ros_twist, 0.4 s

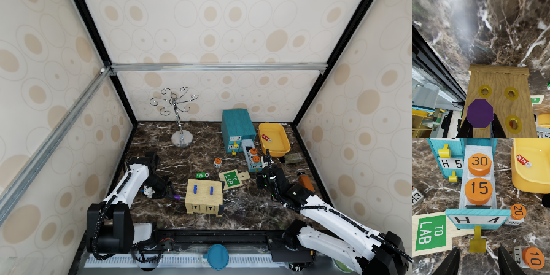R 260 -197 149, 78 6 -63, 10 -99 3, 42. L 161 217 119, -13 -51 -85, 99 -9 -10, 17. Camera -137 68 883, 65 0 -76, 0 -100 1

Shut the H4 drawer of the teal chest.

right_twist: {linear: {x: -0.001, y: 0.001, z: 0.001}, angular: {x: 0.00, y: -0.01, z: 0.00}}
right_gripper: {position: 0.042}
left_twist: {linear: {x: 0.000, y: 0.000, z: 0.000}, angular: {x: 0.00, y: 0.00, z: 0.00}}
left_gripper: {position: 0.000}
